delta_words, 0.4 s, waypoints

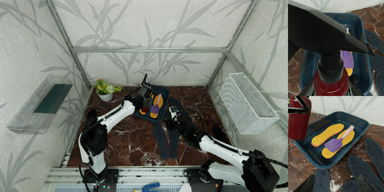R 169 730 425, -33 48 81, 93 0 38, 69. L 17 687 536, 21 72 66, 95 0 -30, 45. Camera 889, 0 77 64, 100 0 0

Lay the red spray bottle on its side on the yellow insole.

R tipaway 0 open 1 L left 2 down 29 away 49 tipnear 12 cw 2 tipleft 4 close 4
